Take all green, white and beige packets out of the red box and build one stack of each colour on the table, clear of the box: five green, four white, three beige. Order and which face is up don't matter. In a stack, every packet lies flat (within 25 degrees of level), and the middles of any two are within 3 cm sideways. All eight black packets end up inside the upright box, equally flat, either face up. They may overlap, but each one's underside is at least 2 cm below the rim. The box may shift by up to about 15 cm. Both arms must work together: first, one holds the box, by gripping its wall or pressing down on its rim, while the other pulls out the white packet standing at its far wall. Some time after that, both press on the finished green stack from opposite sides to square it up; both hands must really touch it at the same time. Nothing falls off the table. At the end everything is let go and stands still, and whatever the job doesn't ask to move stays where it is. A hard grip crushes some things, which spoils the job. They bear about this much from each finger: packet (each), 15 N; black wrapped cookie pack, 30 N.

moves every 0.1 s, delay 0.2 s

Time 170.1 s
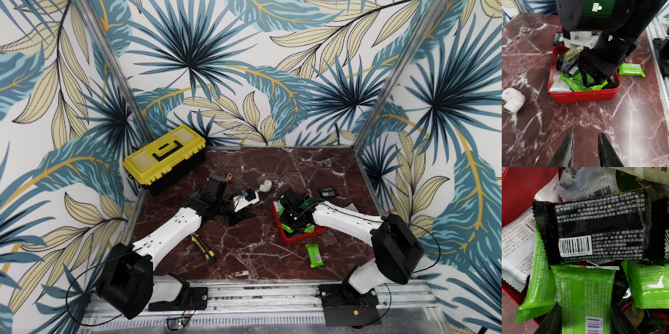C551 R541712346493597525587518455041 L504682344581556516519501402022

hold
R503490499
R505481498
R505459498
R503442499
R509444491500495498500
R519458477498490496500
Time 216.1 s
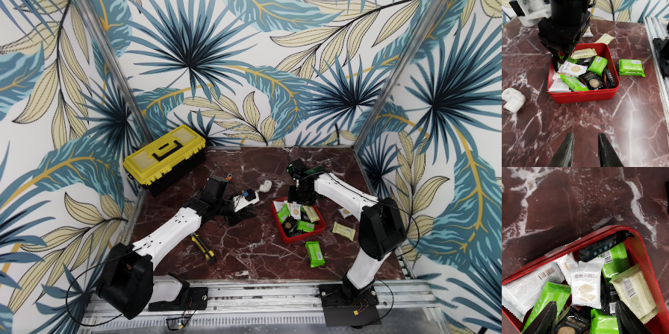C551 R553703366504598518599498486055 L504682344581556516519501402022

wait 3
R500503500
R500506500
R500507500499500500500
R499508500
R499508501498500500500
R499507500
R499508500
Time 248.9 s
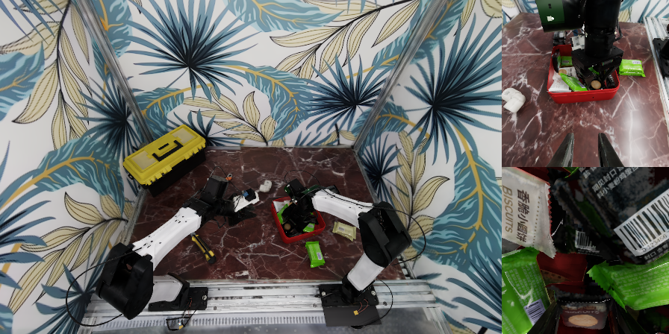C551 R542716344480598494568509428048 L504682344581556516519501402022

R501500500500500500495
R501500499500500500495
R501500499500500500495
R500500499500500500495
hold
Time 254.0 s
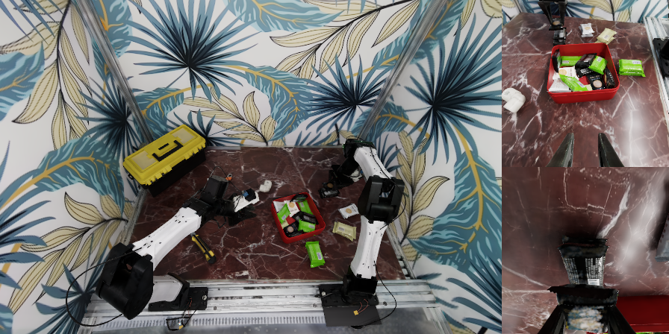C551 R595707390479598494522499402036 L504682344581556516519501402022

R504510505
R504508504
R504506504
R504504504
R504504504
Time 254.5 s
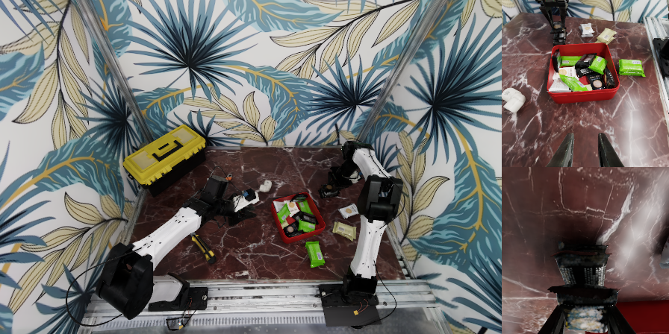C551 R595710390479597493522498402036 L504682344581556516519501402022

R504503504
R504502504
R504499504
R502497503
R501498502
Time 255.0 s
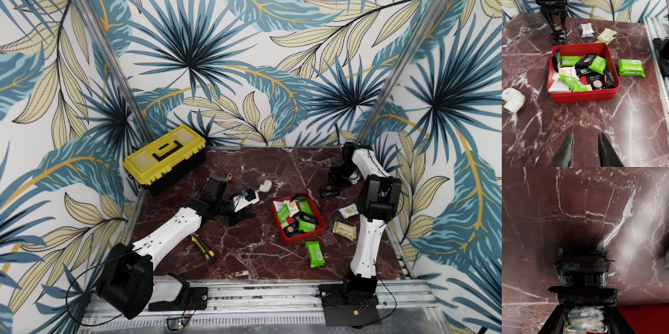C551 R596711390479597492521497402036 L504682344581556516519501402022

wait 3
R499501500
R499504500
R499506500
R499509499
R499509497
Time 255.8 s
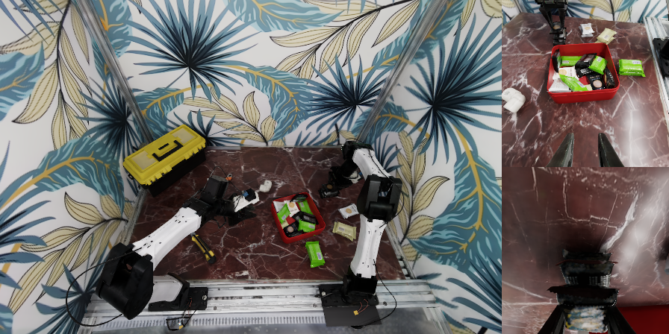C551 R596711392480598494520498402036 L504682344581556516519501402022

R498508495
R498507495498500500514
R498506495498500500514
R498505495498500500508
R498505495
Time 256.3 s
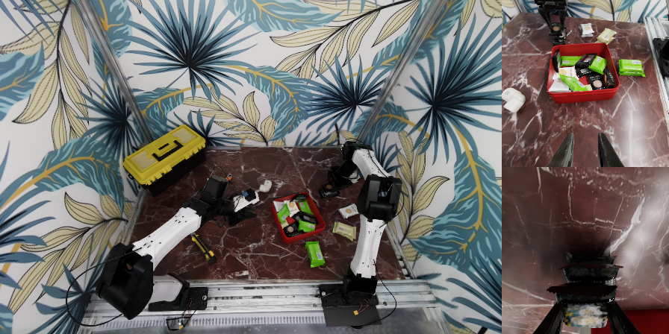C551 R597712392480598495520499402045 L504682344581556516519501402022

R498503496
R499502497
R499488498501499500511
R499474499502499500511
R489460492509495500506
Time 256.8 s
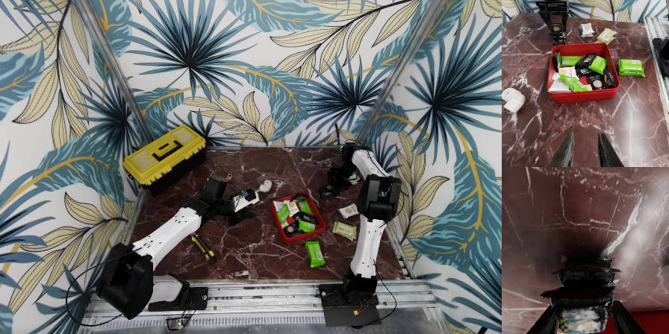C551 R597713391480598494520498402052 L504682344581556516519501402022

R479447486515492501500
R470451478519491501500
R462458482521490502500
R461473487520490502500
R461482490519491502500
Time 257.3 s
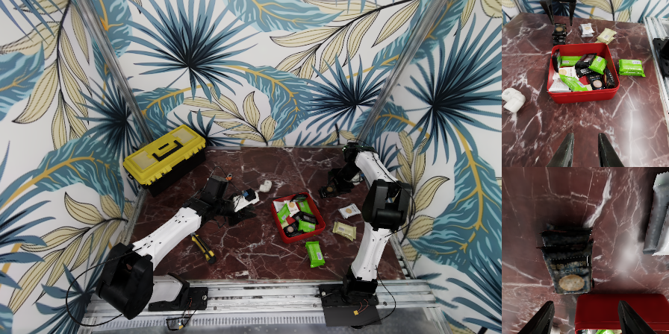C551 R592703383481598500524505403060 L504682344581556516519501402022

R461485490519492503500
R462481490519493503500
R462477491520494504500
R461477491520494504500
R462479490519494504500
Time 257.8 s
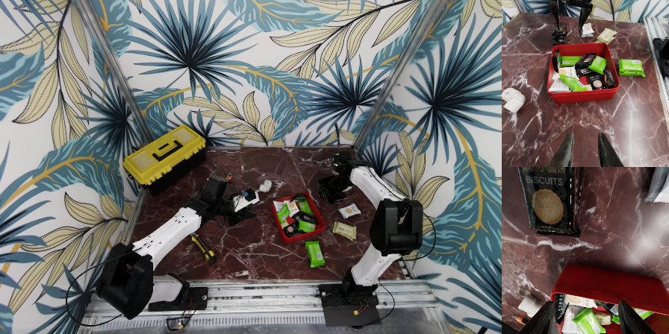C551 R578700372479597513535519408060 L504682344581556516519501402022

R461480488519494504500
R462480488519494503500
R464480489519495503500
R464479489519496503500
R467480491518497503500
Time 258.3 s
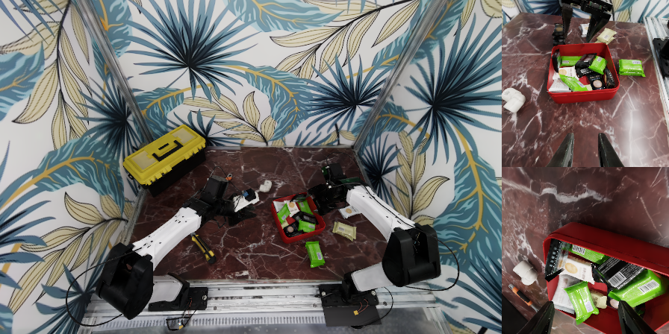C551 R563697361474593526543535417060 L504682344581556516519501402022

R470481492517497503500
R477482497515498503500
R482489502514499503500
R485494506514499503500
R486497507513498503500
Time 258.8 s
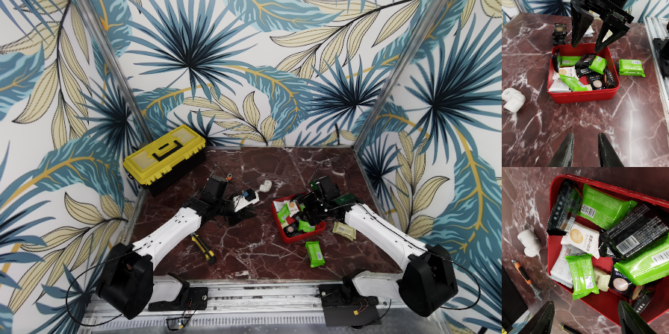C551 R552695353470588536548547426060 L504682344581556516519501402022

R487494508513498503500
R487490510513498504500
R487489510513498504500
R487489509512498504500
R487490508512498503500
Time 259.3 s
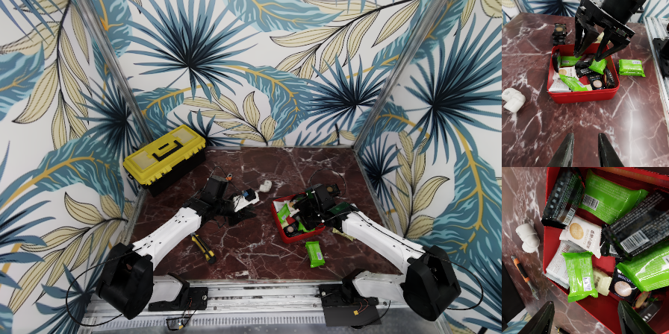C551 R548699352470586542550552431060 L504682344581556516519501402022

R489488508511498504500
R491486509510499504500
R493484509509499504500
R494484509508499503500
R494485507507499503500
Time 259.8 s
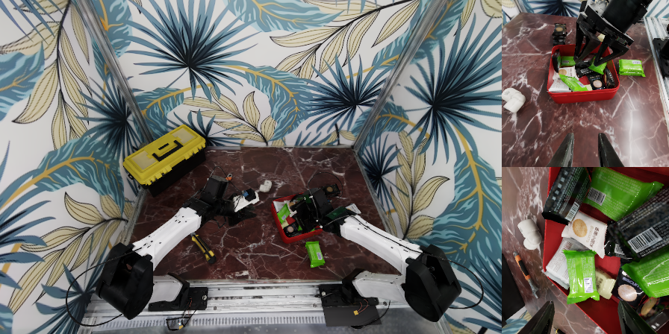C551 R546701352468583545551555434060 L504682344581556516519501402022

R494486506506499503500
R495488505505499502500
R497492504504499502500
R498495503
R499497502
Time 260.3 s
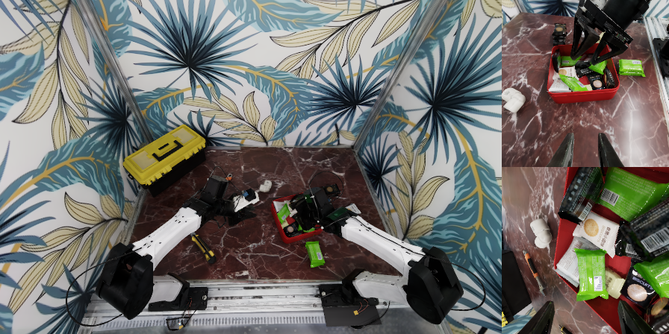C551 R545698353466580549550559437060 L504682344581556516519501402022

hold
hold
hold
R499503501
R499506501
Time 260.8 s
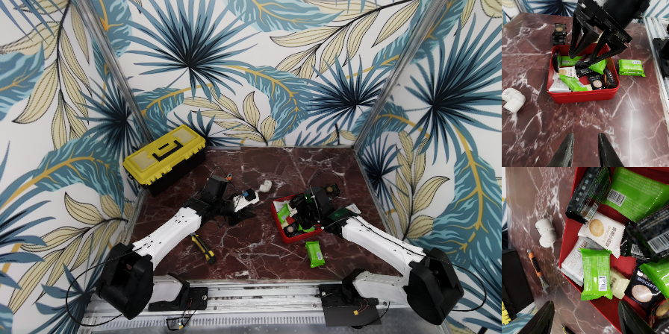C551 R545697354465579550550561438060 L504682344581556516519501402022

R498508501
R498511501
R498514501
R498515501
R498516501
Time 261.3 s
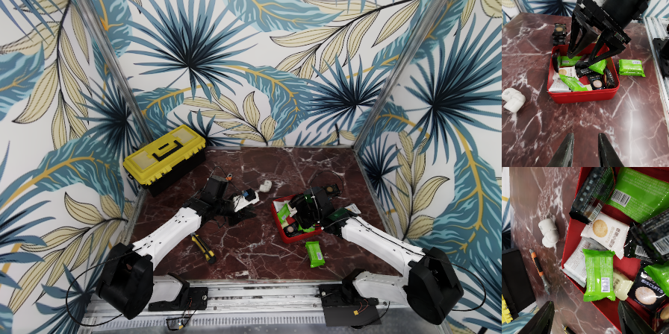C551 R544697354465578552549563440060 L504682344581556516519501402022

R498515501
R498514501499500498500
R498514500
R498515501
R499515501
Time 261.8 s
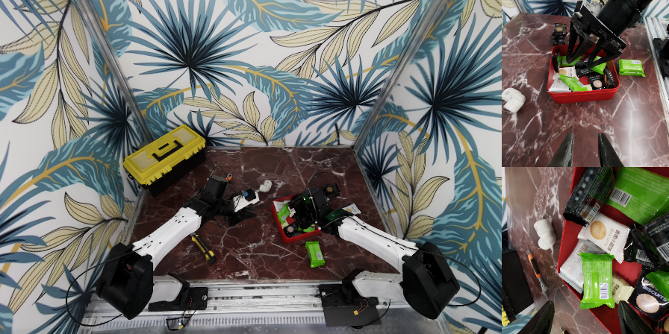C551 R543700355465578552550562440060 L504682344581556516519501402022

R499515501
R499515501
R499515501
R498515501
R498516501
